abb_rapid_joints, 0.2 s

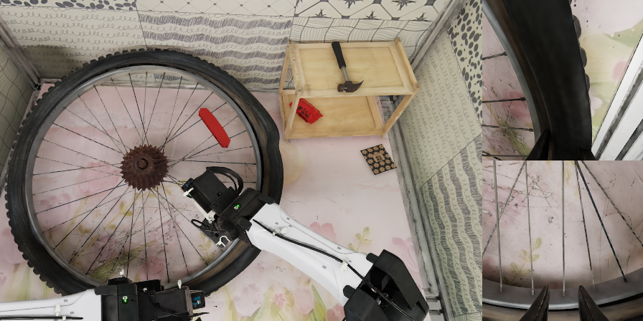R joints 50 96 72 -47 8 -5, 261 -37 115, 30 15 -94, 76 -63 14, 31. L joints -77 78 43 -51 -15 4, 87 101 60, 23 -2 -97, -96 -16 -22, 27. Camera 5 -56 881, 48 -3 -88, 2 -100 4
T_ROB_R: MoveAbsJ [50.0,95.8,71.8,-46.7,7.9,-4.7], vmax, fine, tool0;
T_ROB_R: g_MoveTo 31.4;
T_ROB_L: MoveAbsJ [-77.0,78.1,43.4,-51.4,-14.7,4.2], vmax, fine, tool0;
T_ROB_L: g_MoveTo 27.0;

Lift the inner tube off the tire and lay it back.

T_ROB_R: MoveAbsJ [49.8,96.2,70.0,-44.7,8.0,-5.3], vmax, fine, tool0;
T_ROB_R: g_MoveTo 32.5;
T_ROB_L: g_MoveTo 22.1;
